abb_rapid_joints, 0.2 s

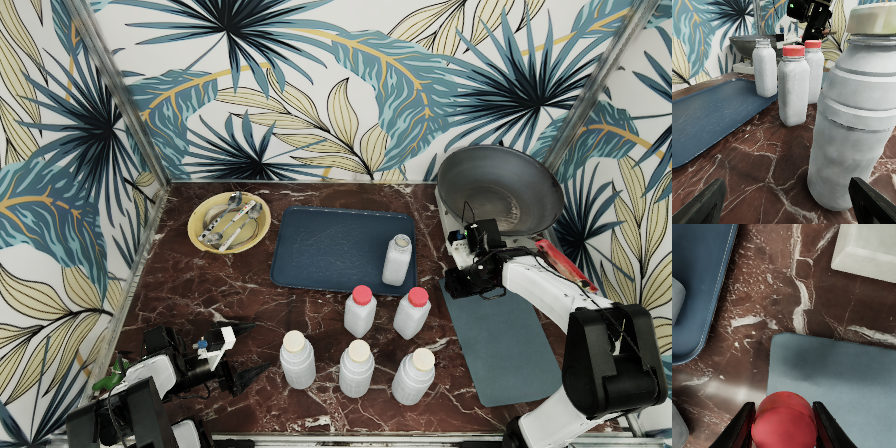R joints 9 94 60 -36 -2 -6, 354 -245 63, 32 9 -94, 25 -97 -1, 41. L joints 25 71 16 -31 83 88, 189 208 105, 44 -89 -12, -90 -44 -1, 89. Camera -97 51 884, 61 -1 -79, 0 -100 1
T_ROB_R: MoveAbsJ [8.5,93.5,60.2,-35.6,-2.2,-5.9], vmax, fine, tool0;
T_ROB_R: g_MoveTo 41.3;
T_ROB_L: MoveAbsJ [25.2,70.9,15.6,-31.0,83.2,87.5], vmax, fine, tool0;
T_ROB_L: g_MoveTo 89.0;

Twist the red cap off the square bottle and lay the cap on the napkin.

T_ROB_R: MoveAbsJ [7.7,95.8,59.9,-33.5,-2.7,-7.1], vmax, fine, tool0;
T_ROB_R: g_MoveTo 0.0;
T_ROB_L: MoveAbsJ [23.2,72.3,14.6,-30.8,83.3,90.0], vmax, fine, tool0;
T_ROB_L: g_MoveTo 89.6;
